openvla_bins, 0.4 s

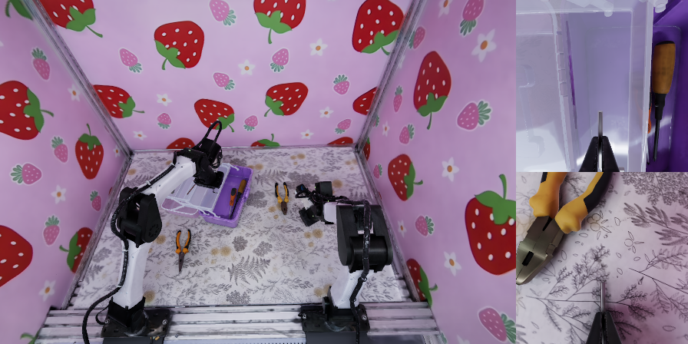R 190 168 993, -22 20 95, 87 -40 29, 3. L -175 55 1003, 12 40 91, 96 19 -21, 3. Camera 900, -3 -63 -78

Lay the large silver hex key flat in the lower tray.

128 128 128 128 128 128 0 128 128 128 129 128 129 0
